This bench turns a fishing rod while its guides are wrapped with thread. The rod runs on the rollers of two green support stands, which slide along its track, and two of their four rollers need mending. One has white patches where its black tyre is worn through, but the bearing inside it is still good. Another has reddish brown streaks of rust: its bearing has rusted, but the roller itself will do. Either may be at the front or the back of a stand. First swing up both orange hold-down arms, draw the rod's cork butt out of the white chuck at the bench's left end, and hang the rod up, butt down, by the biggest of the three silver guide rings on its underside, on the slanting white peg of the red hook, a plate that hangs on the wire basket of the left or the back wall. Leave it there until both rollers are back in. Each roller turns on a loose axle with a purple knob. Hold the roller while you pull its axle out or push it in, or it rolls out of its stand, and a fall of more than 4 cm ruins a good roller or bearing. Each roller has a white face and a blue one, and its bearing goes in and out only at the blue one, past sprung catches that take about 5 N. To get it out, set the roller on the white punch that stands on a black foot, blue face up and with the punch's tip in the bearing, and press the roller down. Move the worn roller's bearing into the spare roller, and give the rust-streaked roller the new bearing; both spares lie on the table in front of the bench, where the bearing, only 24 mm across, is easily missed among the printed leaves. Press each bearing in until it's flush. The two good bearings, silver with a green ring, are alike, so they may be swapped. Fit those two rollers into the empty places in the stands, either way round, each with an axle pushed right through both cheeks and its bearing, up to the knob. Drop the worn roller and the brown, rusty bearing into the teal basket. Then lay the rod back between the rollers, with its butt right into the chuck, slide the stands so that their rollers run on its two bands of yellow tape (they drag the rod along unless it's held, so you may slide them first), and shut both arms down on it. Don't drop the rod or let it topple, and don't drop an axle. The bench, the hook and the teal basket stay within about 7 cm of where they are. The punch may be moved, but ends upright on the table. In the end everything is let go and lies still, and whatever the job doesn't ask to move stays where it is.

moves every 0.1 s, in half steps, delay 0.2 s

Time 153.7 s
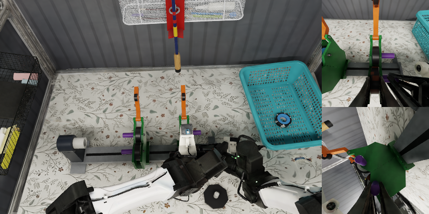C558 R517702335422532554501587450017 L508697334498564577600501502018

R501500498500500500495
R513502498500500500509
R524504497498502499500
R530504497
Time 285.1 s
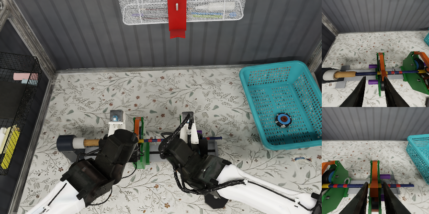C558 R510685341499554584600499502031 L462676336500560580600504497035

hold
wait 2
R500500500500500500495
R500500500500500500495
R500500500500500500495
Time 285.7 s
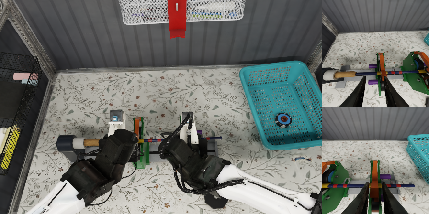C558 R510685341499554584600499502026 L462676336500560580600504497035

R500500500500500500495
R500500500500500500495
R500500500500500500495
R500500500500500500495
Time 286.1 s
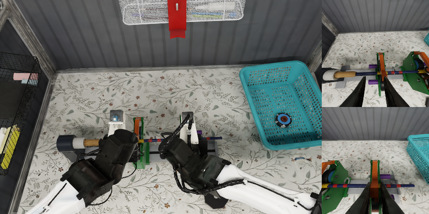C558 R510685341499554584600499502018 L462676336500560580600504497035

R502500501500500500495
R503500500500502500495
R504500501500502497495
R504500501500502497495
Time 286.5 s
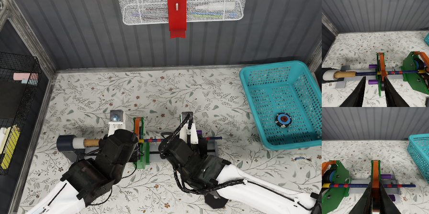C558 R509685341498554584600500503014 L462676336500560580600504497035

R504500501500502497495
R501516493500500497508
R498534485
R496544480501500496500
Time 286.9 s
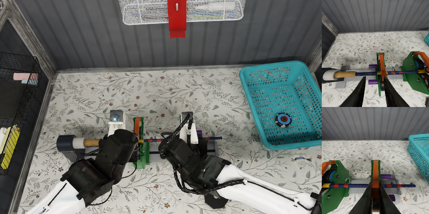C558 R509685341498554584600500503014 L462676336500560580600504497035

R493550478
R493538483497498497500
R494528489
R494524489494498498500
